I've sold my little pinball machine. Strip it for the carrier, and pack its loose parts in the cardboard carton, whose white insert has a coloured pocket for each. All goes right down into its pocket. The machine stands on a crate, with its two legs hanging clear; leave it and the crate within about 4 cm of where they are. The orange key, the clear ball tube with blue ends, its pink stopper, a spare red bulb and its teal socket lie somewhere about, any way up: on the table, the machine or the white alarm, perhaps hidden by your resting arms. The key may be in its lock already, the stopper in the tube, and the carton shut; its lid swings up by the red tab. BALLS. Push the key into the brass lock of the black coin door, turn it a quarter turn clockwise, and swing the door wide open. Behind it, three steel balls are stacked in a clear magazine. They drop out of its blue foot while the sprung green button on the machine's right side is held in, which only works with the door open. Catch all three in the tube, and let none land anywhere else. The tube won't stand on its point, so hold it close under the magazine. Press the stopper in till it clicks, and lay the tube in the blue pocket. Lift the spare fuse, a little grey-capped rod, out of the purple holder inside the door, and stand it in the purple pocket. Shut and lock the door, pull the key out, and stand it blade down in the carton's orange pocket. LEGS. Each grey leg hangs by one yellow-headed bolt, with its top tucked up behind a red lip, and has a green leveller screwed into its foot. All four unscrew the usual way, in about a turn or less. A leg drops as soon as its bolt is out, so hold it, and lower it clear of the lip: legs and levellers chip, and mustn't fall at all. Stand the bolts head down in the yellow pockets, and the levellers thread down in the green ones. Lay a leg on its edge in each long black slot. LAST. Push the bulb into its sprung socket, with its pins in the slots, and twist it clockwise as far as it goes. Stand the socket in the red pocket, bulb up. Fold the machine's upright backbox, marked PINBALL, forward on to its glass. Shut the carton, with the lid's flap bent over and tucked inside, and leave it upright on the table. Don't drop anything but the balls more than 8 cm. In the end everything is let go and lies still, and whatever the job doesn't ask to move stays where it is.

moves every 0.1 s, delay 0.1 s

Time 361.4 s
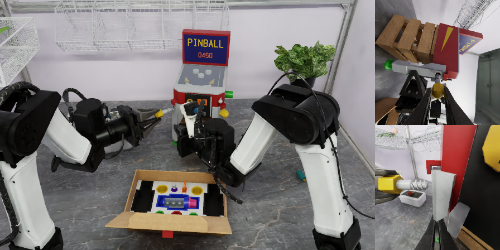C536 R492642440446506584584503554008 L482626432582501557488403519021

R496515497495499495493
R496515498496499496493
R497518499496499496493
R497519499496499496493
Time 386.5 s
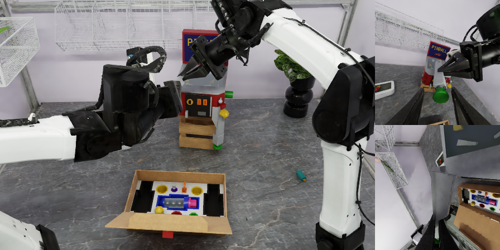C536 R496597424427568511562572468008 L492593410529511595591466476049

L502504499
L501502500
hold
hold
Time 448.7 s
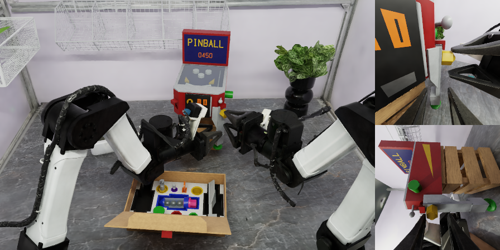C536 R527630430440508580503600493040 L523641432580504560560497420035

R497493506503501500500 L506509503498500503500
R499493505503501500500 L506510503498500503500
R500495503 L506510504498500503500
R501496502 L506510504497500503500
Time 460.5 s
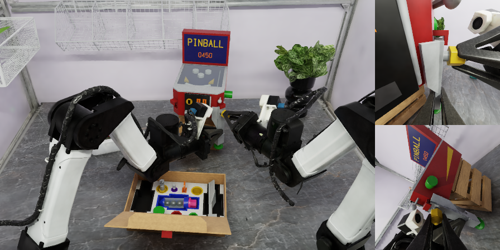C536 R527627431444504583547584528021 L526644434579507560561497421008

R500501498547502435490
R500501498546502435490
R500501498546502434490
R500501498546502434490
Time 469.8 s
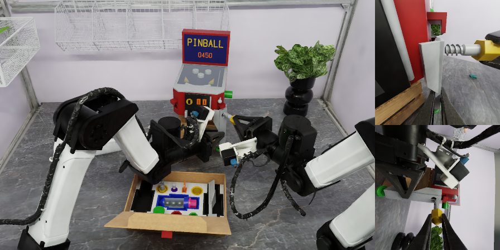C536 R531627424441494581492401486020 L528647434580508560560496420008

L498514497496501504493
L498512497497500503493
L499506498
hold
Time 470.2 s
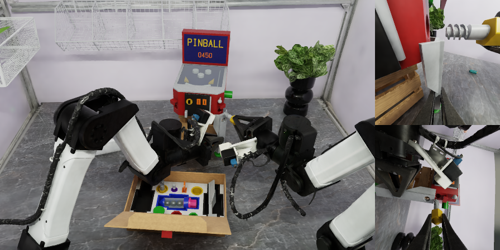C536 R531627424441494581492401486020 L527652433580514559560495420008

L500495500
L501494500
L501494500
L501494500
L500494501
L500494501
L500494501
L500494500
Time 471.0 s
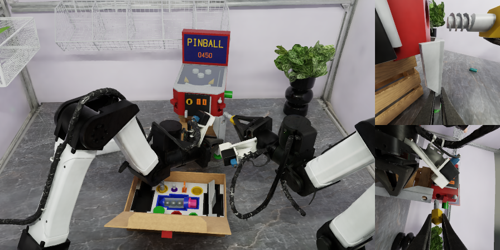C536 R531627424441494581492401486020 L527652433580515559560495420008

L500495501
L500496500
L500497500
L501498500
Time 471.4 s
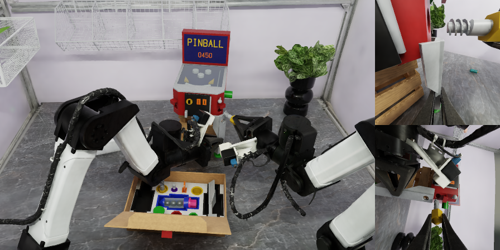C536 R531627424441494581492401486020 L527651433579513559560495420008

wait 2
R506501488496502501490
R512501477491505503490
R513502475486509505490
R513511479480513506490
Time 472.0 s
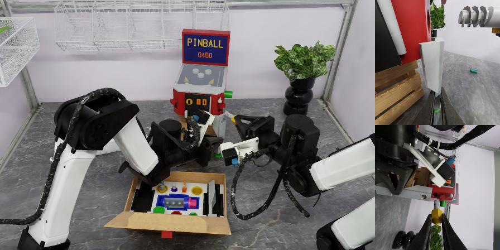C536 R532623420442493581494401487020 L527651433579513559560495420008

R513527488473516505490 L505499492
R514533492469519504490 L510498484
R516525493471520504490 L506494472
R517518493473521505490 L503489461
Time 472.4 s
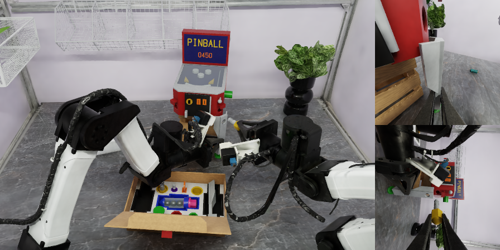C536 R533625414451506587499400507020 L528652431579514560561495421008

R519518493475520505490 L491476463501498498493
R518519492477519504490 L482466470501495498493
R517517492480517503490 L479465478501493497493
R515513491482516504490 L476466482500492498493
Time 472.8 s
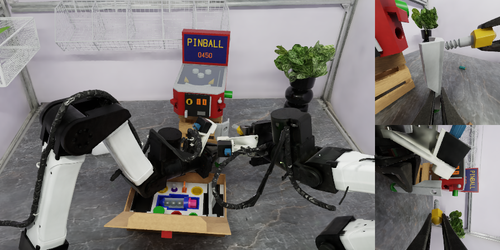C536 R535627412463524590505404528020 L526646419579514560561496421008

R515510492484515504490 L474474482498492500493
R514509491484515505490 L472480481496491502493
R513509491484515504490 L470481481495491503493
R512510490484514504490 L470482482495490503493
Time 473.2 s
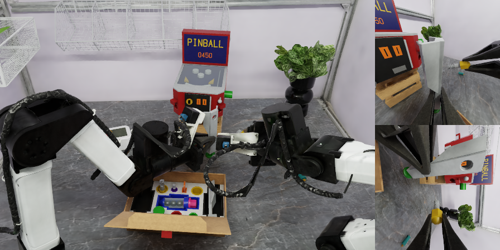C536 R537629410473537589513410541020 L518633413574509566567497425008

R512510490484514504490 L468486482494490504493
R512510490485514504490 L464493488493489504493
R511509489485514504490 L460499492492488505493
R511508489485514504490 L457502496492487506493
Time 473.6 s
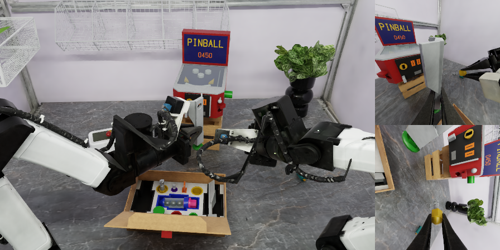C536 R538630408481549585521417552020 L508622408568507573573496432008

R510507491489511503490 L469509499492490506493
R511507491489511502490 L466512504493489506493
R511508490488511502490 L461517508492488506493
R510506490486512503490 L453515509493487506493
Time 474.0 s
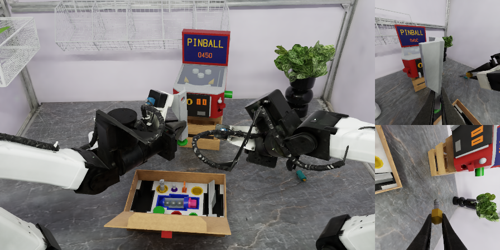C536 R540632405488560579530426560020 L497618407560511580580496440008

R510506489486513504490 L452513514494487504493
R510507488485513504490 L455517518494488504493
R511508487484513504490 L459524520493489504493
R511509487484513504490 L464530521493491504493
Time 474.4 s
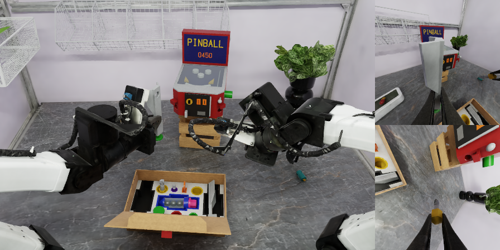C536 R541632404493567574538434564020 L482618413547512587588496453008

R511509486483512504490 L469528521495493503493
R511509486483512504490 L472526523496495502493
R510508485483512504490 L474524525497495501493
R509508485484512504490 L475519524499496500493
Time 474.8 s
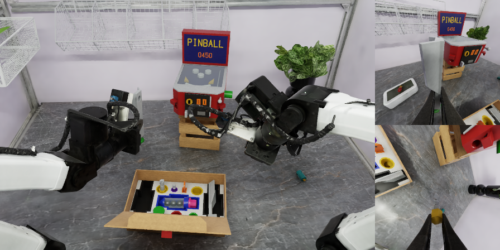C536 R542633402497577564548445568020 L470626421536518592593497464008

R509508485485511503490 L479514521501497500493
R509507487487510503490 L484510517501499500493
R510507485484511503490 L493504509
R510507483481514504490 L499501504
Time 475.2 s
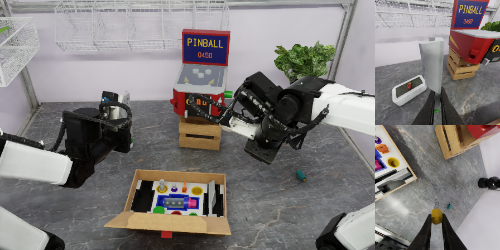C536 R543634399500584554556455570020 L462631428529521593596497471008

R510508481478515505490 L503499500502503500493
R511509478477516506490 L502501500
R511509477477515505490 L501503500
R510507477478514505490 L501504500
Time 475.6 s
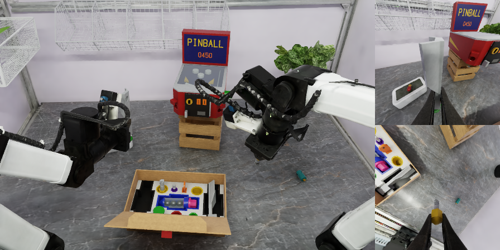C536 R545635396501592539568471567020 L462630428531518593595497469008

R508506479480512504490 L500505500
R507506479481512504490 L500504500
R507506479481511504490 L500503500
R507505479482511503490
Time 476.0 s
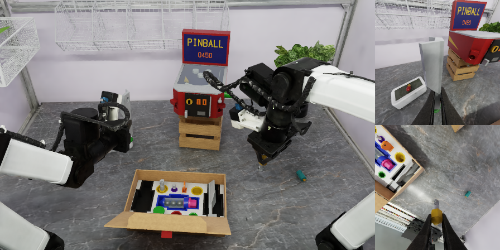C536 R546636393500598521578486562020 L462631428532519593595497468008

R506504483486508502490
R505502486490505501490
R505502488493503500490
R505501490494502499490
